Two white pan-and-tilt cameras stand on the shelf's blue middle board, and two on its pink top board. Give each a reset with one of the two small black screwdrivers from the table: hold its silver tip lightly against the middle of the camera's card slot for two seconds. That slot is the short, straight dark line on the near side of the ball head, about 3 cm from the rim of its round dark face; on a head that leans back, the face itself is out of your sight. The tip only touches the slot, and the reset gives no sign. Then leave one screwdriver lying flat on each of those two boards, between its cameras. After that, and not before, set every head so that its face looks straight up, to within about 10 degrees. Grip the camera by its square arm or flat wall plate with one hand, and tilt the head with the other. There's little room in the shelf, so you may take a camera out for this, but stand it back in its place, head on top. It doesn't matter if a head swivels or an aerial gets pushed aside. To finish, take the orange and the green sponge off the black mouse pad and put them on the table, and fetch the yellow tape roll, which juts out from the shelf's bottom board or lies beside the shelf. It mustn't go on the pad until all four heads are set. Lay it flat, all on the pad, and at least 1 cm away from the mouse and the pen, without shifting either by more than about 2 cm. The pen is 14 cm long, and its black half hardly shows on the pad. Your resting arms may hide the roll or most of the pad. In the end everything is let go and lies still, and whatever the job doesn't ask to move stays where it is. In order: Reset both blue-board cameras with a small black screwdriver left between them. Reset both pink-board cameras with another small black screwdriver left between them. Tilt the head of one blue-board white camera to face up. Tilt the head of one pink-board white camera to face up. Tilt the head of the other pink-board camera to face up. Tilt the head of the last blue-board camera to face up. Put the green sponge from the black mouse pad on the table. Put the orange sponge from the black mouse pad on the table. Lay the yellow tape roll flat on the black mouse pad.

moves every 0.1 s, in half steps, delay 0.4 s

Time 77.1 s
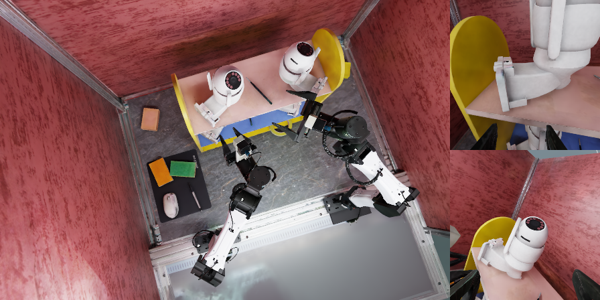C581 R536694313406479529535460585090 L497724301448504585585507551043

L502494501
hold
hold
hold
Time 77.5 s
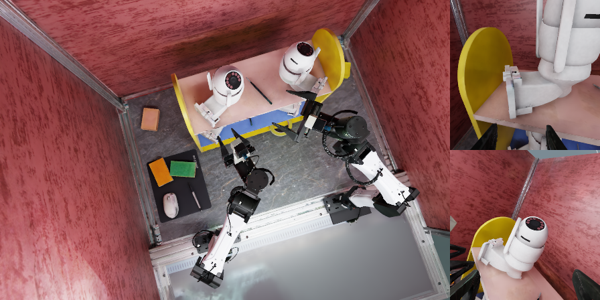C581 R536694313406479529535460585090 L496719299448501586586504551043

hold
hold
hold
hold
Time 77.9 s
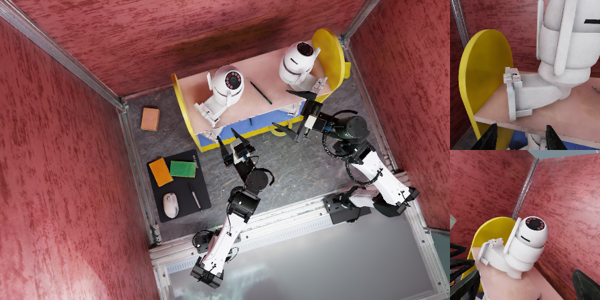C581 R536694313406479529535460585090 L496718299448501586586502551043

L483502502500484500500
L466498505500466500500
L464500522500462500500
L465504536497464501500
L464508538495472502500
L464508533496482503500
L463506523497486501500
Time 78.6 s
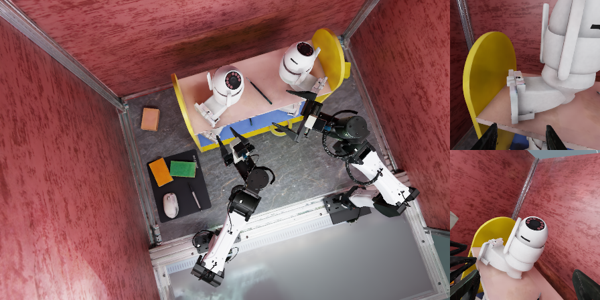C581 R536694313406479529535460585090 L495717300443500582582501557043

L466506518497490501500
L481506515497494501500
L490510511
L498512508
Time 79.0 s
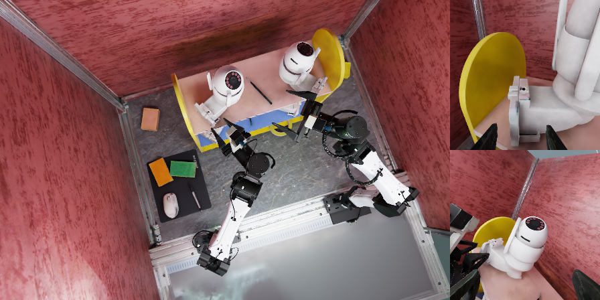C581 R536694313406479529535460585090 L489717306433500574574501567043

L499512506
L499512506
L499512506
L499510506
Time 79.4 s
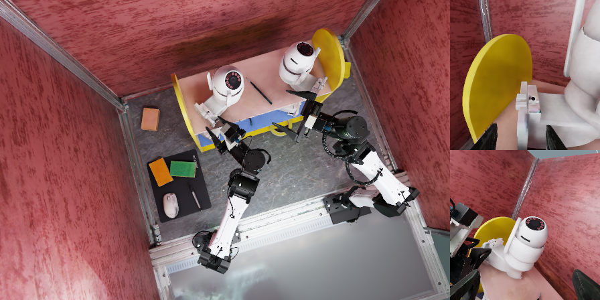C581 R536694313406479529535460585090 L486717307430500572572501570043

L500508504
L499506502497500501460
L498502499497500501460
L498502499497500501478
L500502500500500500492
L500502500500500500492
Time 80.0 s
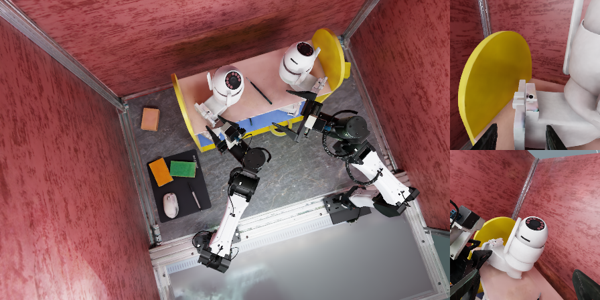C581 R536694313406479529535460585090 L486718308430500572572502570033

L500502500500500500492
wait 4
L500490500497500501492
L500478500495500502492
L508466506497508501492
L516456513503514499492
L522462514505526498492
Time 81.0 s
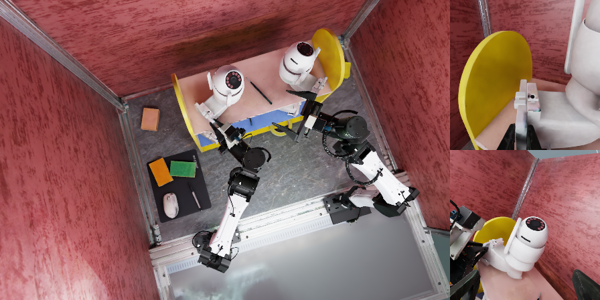C581 R536694313406479529535460585090 L486718308430500571571503570010

L530466516509538496492
L534468513510550494492
L538468509510558494492
L541470504512564495492
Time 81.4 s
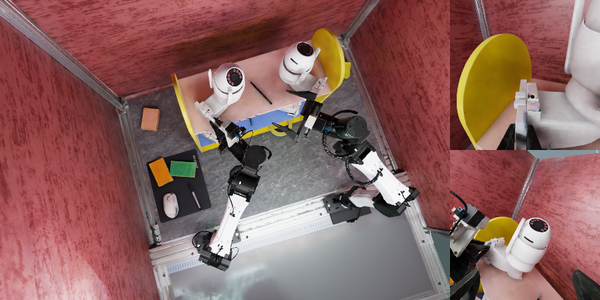C581 R536694313406479529535460585090 L486716309431503572572508568010

L547470500513566493492
L554470501513568493492
L558468501513568493492
L558468501513568493492
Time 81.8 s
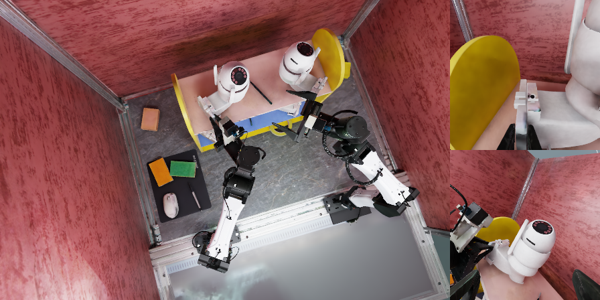C581 R536694313406479529535460585090 L486716312443505582582508556010

L557466499514568494492
L552466496514564494492
L549464492514560494492
L550462490514554496492
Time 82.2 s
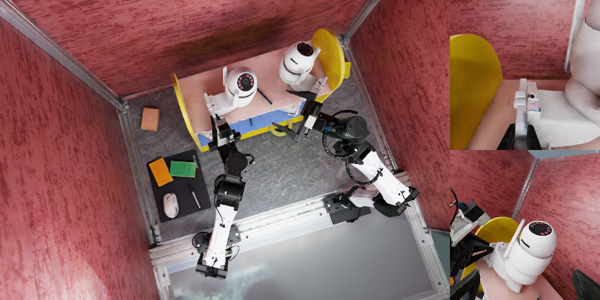C581 R536694313406479529535460585090 L487717313464507593593506535010

L547462488514550496492
L533458488516538495492
L522454489519528494492
L520462488519520494492
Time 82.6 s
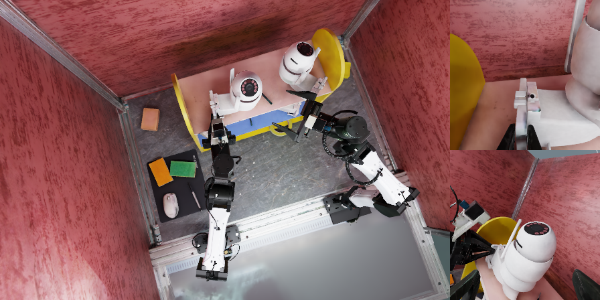C581 R536694313406479529535460585090 L488717314486509599599504514010

L521472486519514494492
L523478487519512494492
L520484488516510495492
L519486490514510496492
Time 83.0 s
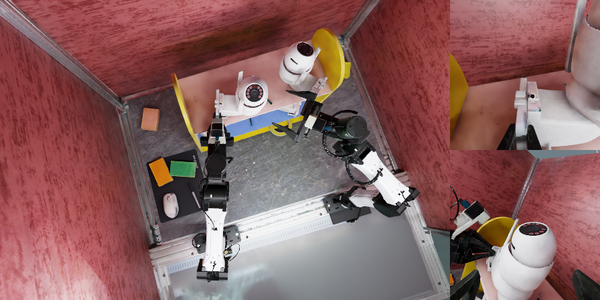C581 R536694313406479529535460585090 L490717315500509600600503500010

L519490490510510494492
L518494491507510495492
L518500491507510495492
L518504491505508496492
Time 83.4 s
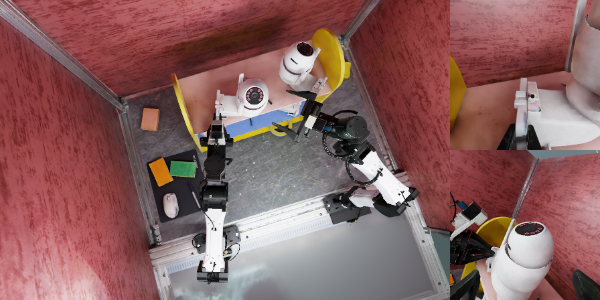C581 R536694313406479529535460585090 L491718314501506600600503499010

L518502491505508496492
L517504493503508495492
L514502494500508496492
L514502494500508496492
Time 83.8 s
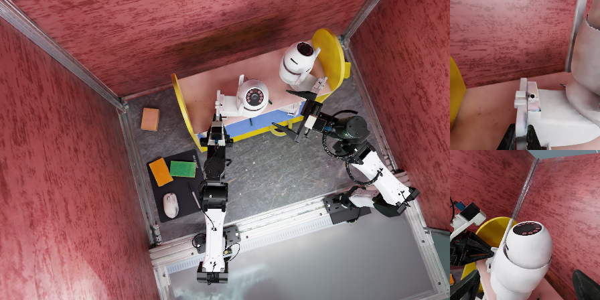C581 R536694313406479529535460585090 L491718314502504600600503498010

L517502493500508496492
L517502493500508496492
L514504494500506496492
L514504494500506496492
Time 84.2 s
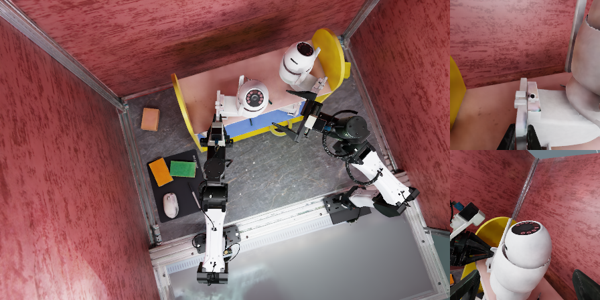C581 R536694313406479529535460585090 L491718314502502600600503498010

L514502494500506496492
L514502496499506497492
L510502498
L509502500
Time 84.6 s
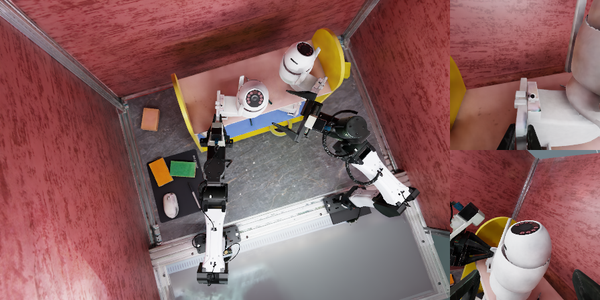C581 R536694313406479529535460585090 L491718314502502600600503498010

L509504500
L509502500
L509502500
L507502499
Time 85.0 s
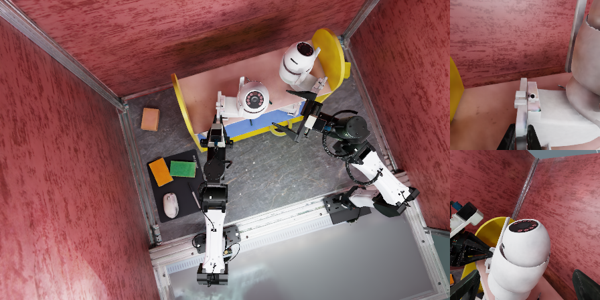C581 R536694313406479529535460585090 L491718313504502600600501496010

L506502501
L506502501
L504502502
L504502502
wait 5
R494498503
R486498506498502499500
R479496509
R474494516500504500500
R463500519
R455508521497504496500
R454508523497504496500
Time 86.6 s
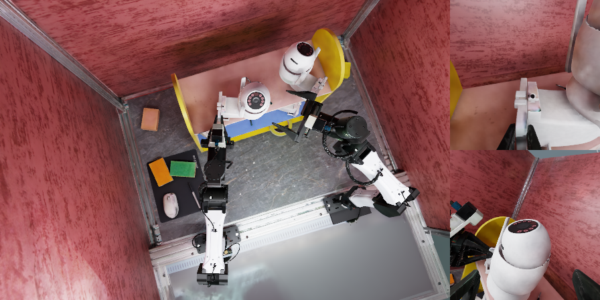C581 R536693313407480529535460585090 L492718313504502600600501496009

R454504523497504496500
R458502521
R458502521
R458504519
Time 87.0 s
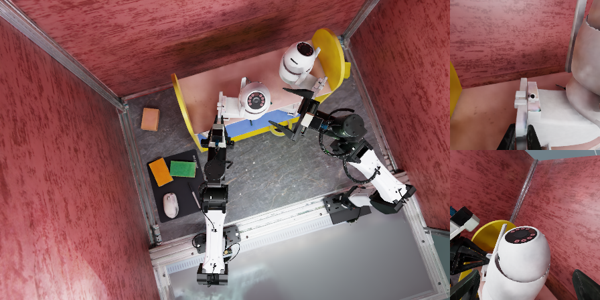C581 R533691314407479529536460584090 L492718313504502600600501496010

R458506519
R459504517
R460504515501502498500
R469506511
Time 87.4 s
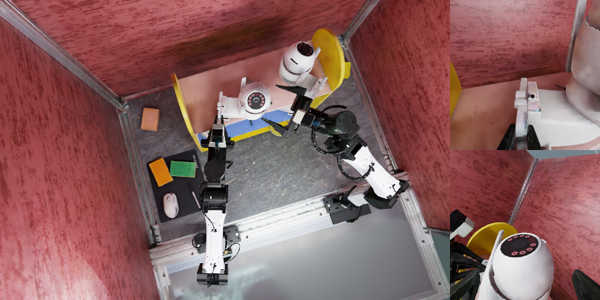C581 R528690316407479530536460584090 L492718313504502600600501496009

R477510510
R484512509
R485508510
R484510509
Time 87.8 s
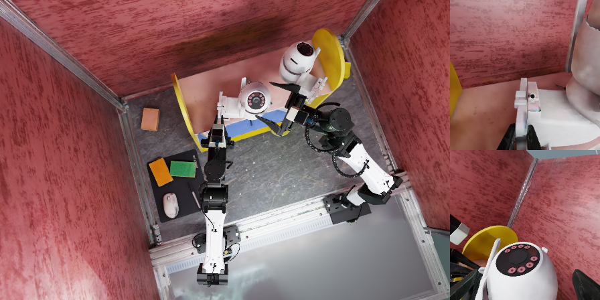C581 R523688317407479530536459584090 L492718313504502600600501496009

R484508509
R486510509498502499495
R491508504498502499495
R497504501498502499490
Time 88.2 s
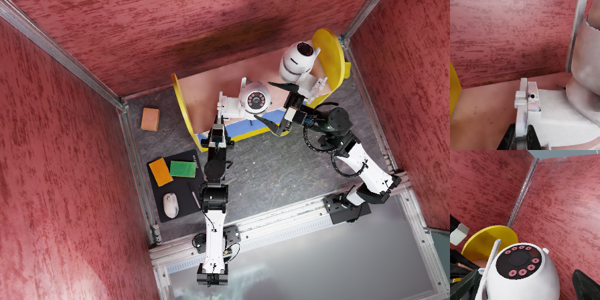C581 R523688317407479530536459584090 L492718313504502600600501496010

R500498500500500500490
R502498501500500500490
R504496505502502501490
R504496502502500501495
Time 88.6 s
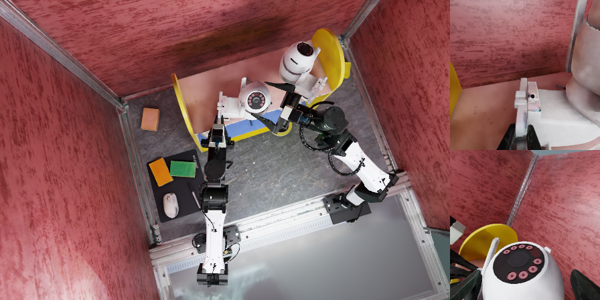C581 R521690318407480531536459584085 L492718313504502600600501495010

R504496502502500501495
R502496501502500501495
R501496498502500501505
R501496498
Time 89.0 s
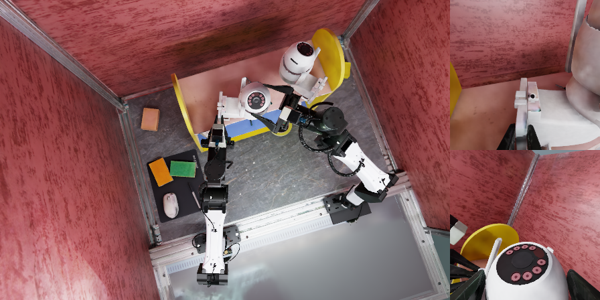C581 R520690318407481531536459584079 L492718313504502600600501495010

R501496498
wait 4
R504498502480496508500
R504498505459492514500
R504498505444490520500
R505498507439488522500
R505498507441488521500
R506500505444488520500
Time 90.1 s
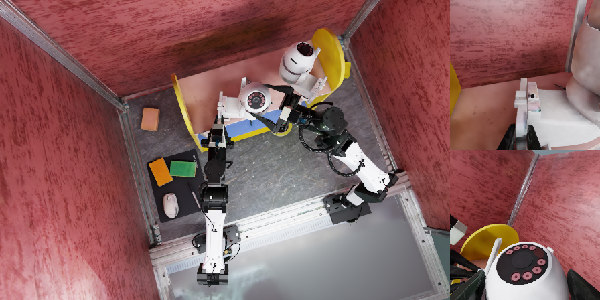C581 R520690318407480531536461585079 L492718313505502600600501495010

R506500505452490518500
R504500505459490514500
R503500504468492510500
R504500502475494509500
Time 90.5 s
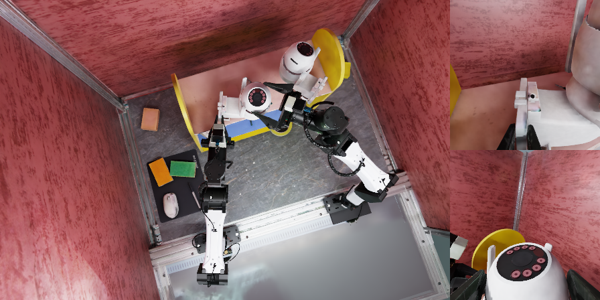C581 R521690319408480533536486592079 L492718313505502600600502495009

R502500501483496507500
R503502499486496504500
R503502499491496504500
R503502499492496503500 L496500500
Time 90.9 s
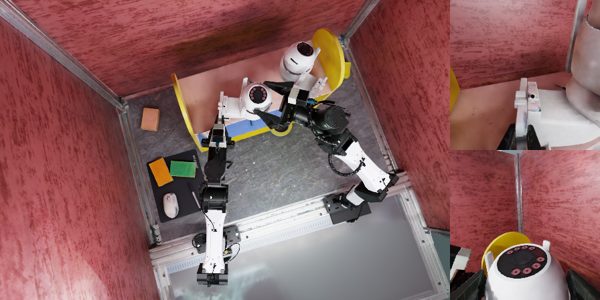C581 R521690319408480534534504594079 L493718313506502600600502494009

R503502499495496502500 L496500500
L496502500
R504498497498498499514 L496500500
R506494497500498500513 L496500500
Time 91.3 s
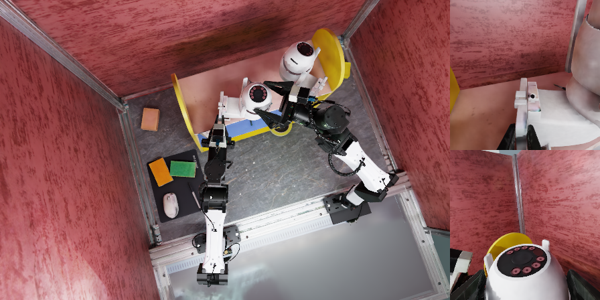C581 R521690319408480534533509594079 L493718313506502600600502494009

R518488491500498500509 L496500500
R530484486503500499500
R539484482
R544486476
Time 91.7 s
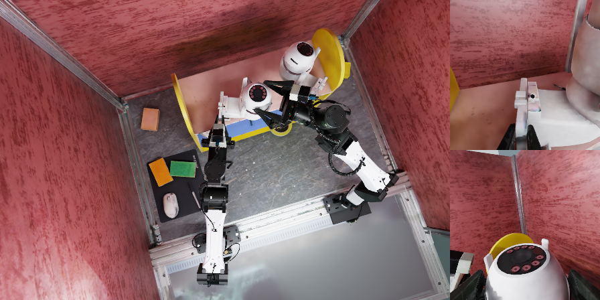C581 R522690320408480534532512594086 L493718313505502600600500495009

R544486473
R541488474506498501500
R537494477506498501500
R535498480
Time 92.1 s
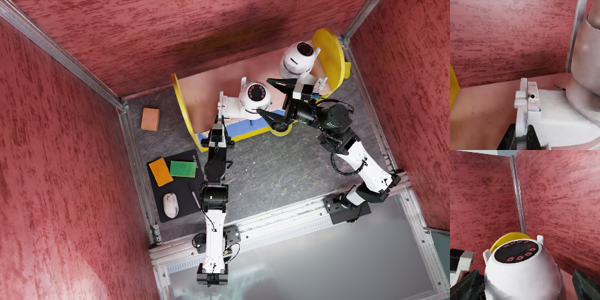C581 R524690320408481534532513594090 L492718313505502600600499495010

R536498478
R537498477
R537500477504500500500
R534500479
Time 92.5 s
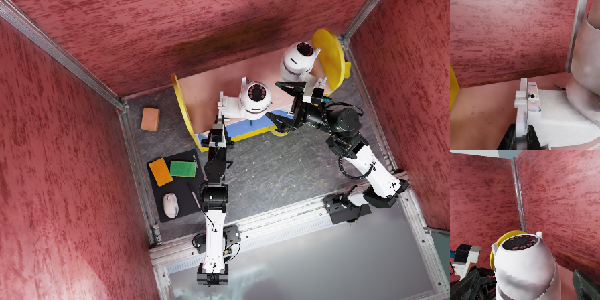C581 R530690318408480534532513594090 L493718313505502600600500495009

R525496484
R515496490
R506496492
R504498493
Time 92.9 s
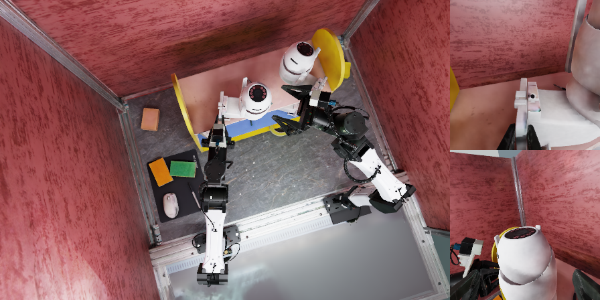C581 R535692316408480534532513594090 L493718313506502600600501494010

R505498494
R505498494
R505498494
R505498494
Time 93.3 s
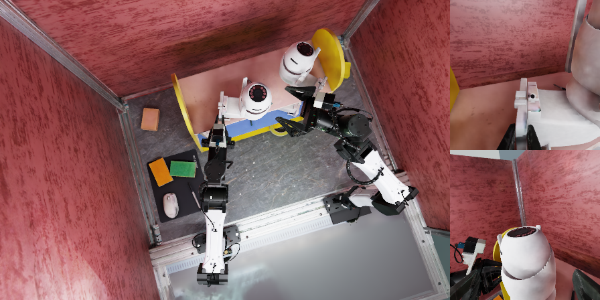C581 R537691315408479534531513594090 L493718313506502600600501494009

R502500496
hold
R497506501
R497508501
R497506501
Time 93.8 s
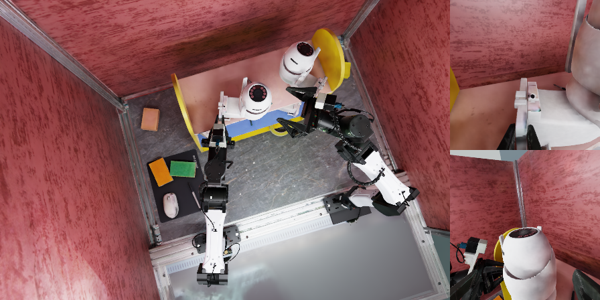C581 R537690314408479533531512594090 L493718313506502600600501494010

R497504501
hold
hold
hold
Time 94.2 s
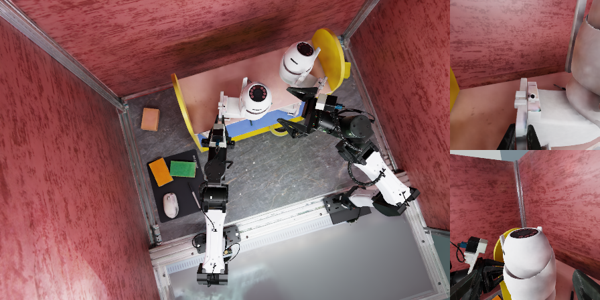C581 R537690314408479533532511594090 L493718313506502600600501494010

hold
R510512503499516497460 L498492499496500498492
R520522506498532495460 L501482498
R529532509496546491471 L486468497498490499492
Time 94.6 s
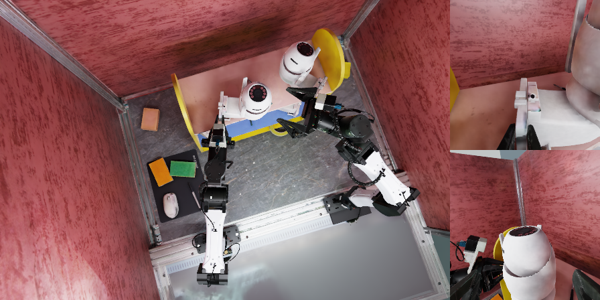C581 R537691314408480533532511594090 L493718313506502600600501494010

R535528507497552492492 L472454497504482500492
R540528514497558494500 L466456491507470499492
R542536522497560492500 L460458486512458499492
R543538525496562491500 L457460479513448500492
